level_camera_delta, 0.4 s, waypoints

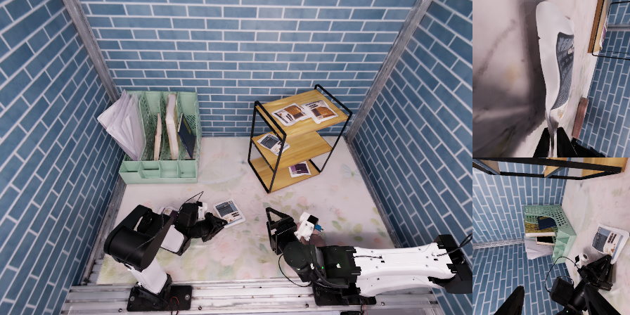R 117 656 311, -41 24 88, 12 97 -21, 61. L -29 872 389, 77 49 41, 42 -87 25, 6. Camera 898, 2 77 64, 100 -2 0

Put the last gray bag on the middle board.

R505495500500502501501 L523392496505511492494
